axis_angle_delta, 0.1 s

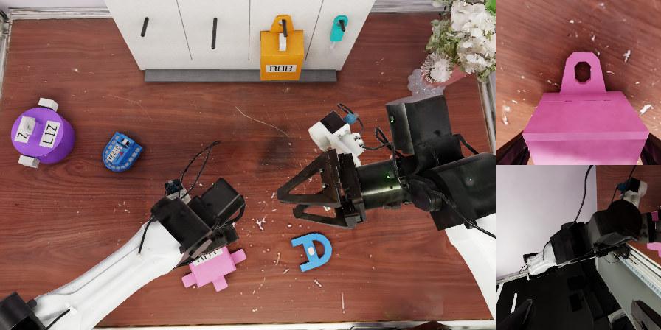R 242 -69 313, -13 95 -30, -14 -31 -94, 90. L 208 89 41, -1 -1 -100, 39 -92 1, 95. Camera 159 2 859, 24 -1 -97, -2 -100 1

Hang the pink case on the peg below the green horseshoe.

right position: 0.0 0.0 0.0; rotation: 0.84 0.34 0.42 0.1; gripper: 9.0
left position: 0.1 -0.1 -1.3; rotation: 0.87 0.49 -0.04 0.6; gripper: 9.6
